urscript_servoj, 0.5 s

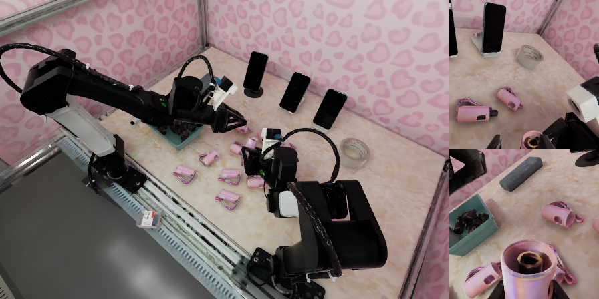R joints 34 83 16 49 -22 18, 258 -50 95, 50 81 -30, 70 -58 -41, 31. L joints -43 77 35 25 10 -22, 284 3 180, 57 -77 -29, -65 -64 41, 28. Camera -169 -224 733, 49 31 -81, 53 -84 0
servoj([0.6013, 1.4573, 0.2737, 0.8546, -0.3863, 0.3132]) # right
rq_move(169) # right
servoj([-0.7563, 1.3435, 0.6078, 0.4372, 0.1666, -0.3770]) # left
rq_move(177) # left

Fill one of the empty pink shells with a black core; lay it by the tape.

servoj([0.5160, 0.9792, 0.2654, 0.1824, -0.3205, 0.2655]) # right
rq_move(255) # right
servoj([-0.7040, 1.1245, 0.6366, -0.0273, 0.1013, -0.3417]) # left
rq_move(174) # left
